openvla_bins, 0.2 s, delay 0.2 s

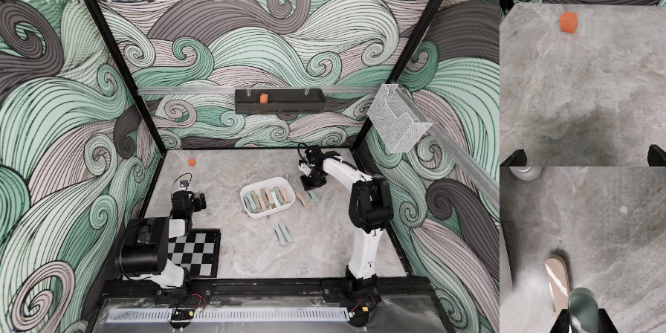R 277 103 961, -3 53 85, 95 -25 20, 22. L -271 141 947, -9 -32 94, 99 -11 6, 93. Camera 876, -1 -64 -76

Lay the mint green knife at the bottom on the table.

128 136 136 127 129 128 0 128 128 128 128 128 128 255
